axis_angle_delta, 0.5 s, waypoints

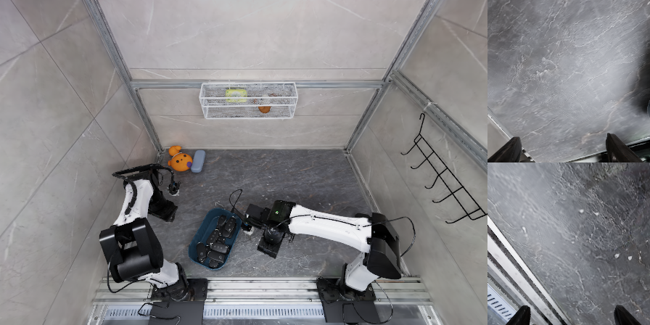R 130 -29 126, 1 0 -100, 90 -43 1, 68. L 244 394 126, -1 1 -100, -38 -92 0, 68. Camera -118 71 887, 65 0 -76, 0 -100 0

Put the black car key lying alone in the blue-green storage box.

right position: -0.3 -0.6 0.2; rotation: -0.68 0.70 0.19 1.2; gripper: 6.8
left position: 0.0 0.0 0.0; rotation: -0.34 0.92 -0.18 0.1; gripper: 6.8
